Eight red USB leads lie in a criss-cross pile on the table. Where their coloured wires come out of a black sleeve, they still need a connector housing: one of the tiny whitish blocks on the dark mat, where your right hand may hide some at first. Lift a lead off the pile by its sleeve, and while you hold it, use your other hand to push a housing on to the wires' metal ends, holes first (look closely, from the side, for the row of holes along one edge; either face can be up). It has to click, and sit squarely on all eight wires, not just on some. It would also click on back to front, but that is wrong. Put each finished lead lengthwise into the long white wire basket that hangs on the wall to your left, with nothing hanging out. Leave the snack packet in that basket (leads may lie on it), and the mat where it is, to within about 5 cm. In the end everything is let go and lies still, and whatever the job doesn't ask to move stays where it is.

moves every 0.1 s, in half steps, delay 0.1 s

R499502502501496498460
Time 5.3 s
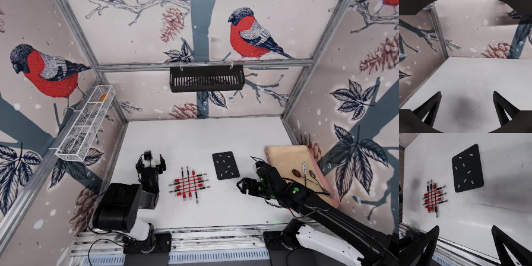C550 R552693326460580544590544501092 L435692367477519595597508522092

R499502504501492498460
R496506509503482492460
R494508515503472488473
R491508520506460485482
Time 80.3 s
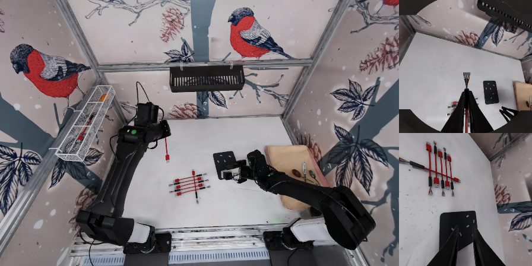C550 R533696351434559547498436577025 L459642372510571570596475512007

R514528515461542483500 L403490528487486554493
R515528513461540483500 L405488530489486555493
R514522512461540483500 L405488530487484554493
R514520512464540482500 L405486530487484554493
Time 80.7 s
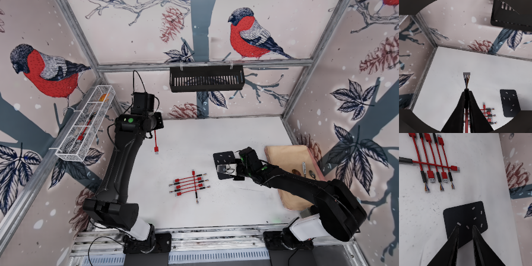C550 R534700354449573546509452587025 L448636379490570570598497517007

R513522509462540481500 L404484531488484553493
R513524506462540481500 L404486531488484553493
R514524505461540483500 L404484531488484553493
R515524503461540483500 L405482532488484553493
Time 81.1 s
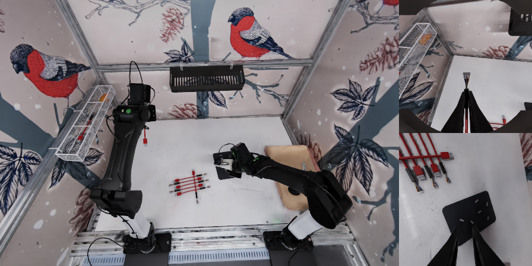C550 R534704357465585540522466591025 L437630386471565570596519523007

R514522500461540483500 L407480533488482553493
R514522500461540483500 L407478533488482553493
R514522497461538483500 L406476535490482554493
R513522495459538482500 L406476538491482552493
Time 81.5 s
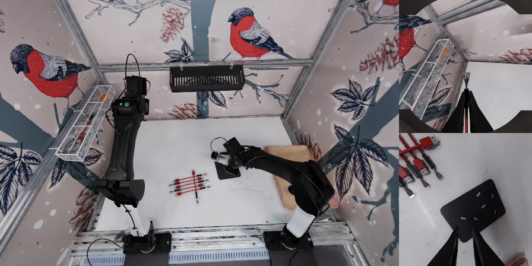C550 R535707359479593529538480590025 L425625393453556568587540528007

R514522493459538482500 L405472540493482553493
R517522492457538481500 L407466543494482552493
R520528489462534481500 L410464543495482550493
R521532487465530484500 L412462544497482551493
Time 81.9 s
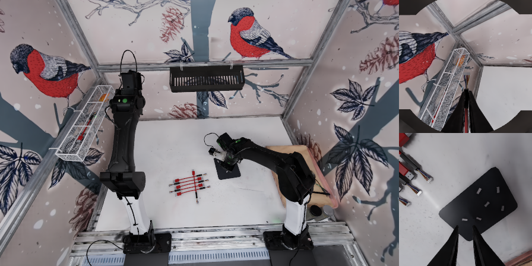C550 R534711361491598515553492585025 L413620399437544565574559532007

R521536483475522488500 L413466542495482550493
R518536484481516492500 L412464544495482550493
R512526489488510497500 L410466543497484547493
R507520493492504497500 L412470537498484542493
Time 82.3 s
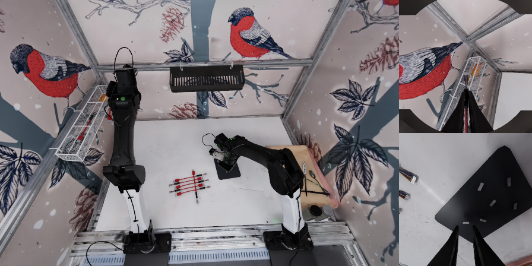C550 R536717361498600505561497579025 L402614406426528561557574536007

R507514493494502498500 L413482525497488532493
R506510495 L414492519499490523493
R506506495 L416504513498492513493
R506506495 L418514510497496508493
